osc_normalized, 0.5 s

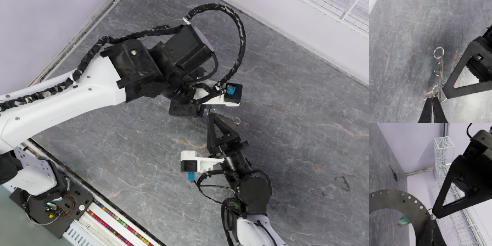R 354 60 160, 49 86 14, 10 -21 97, 2. L 369 91 181, 31 -44 -85, -90 -42 -11, 1. Camera 169 7 769, 22 16 -96, 58 -81 0

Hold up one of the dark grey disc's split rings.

[0.000, 0.002, -0.001, -0.009, -0.001, 0.001, 1.00, 0.003, 0.002, -0.001, 0.000, 0.000, 0.000, 1.00]
